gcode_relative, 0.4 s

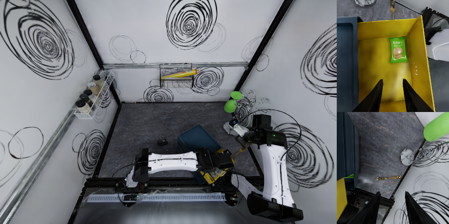R 200 -356 270, 46 -12 -88, 52 -76 38, 51. L 61 -174 203, 21 -43 -88, -88 -47 2, 42. Camera -129 73 893, 65 -1 -76, -1 -100 0

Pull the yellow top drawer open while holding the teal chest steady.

T1 G91 G1 X0.0 Y0.0 Z0.0 A0.0 B0.0 C0.0 S50.7
T2 G91 G1 X7.8 Y-0.7 Z-0.2 A0.0 B0.0 C0.0 S42.3
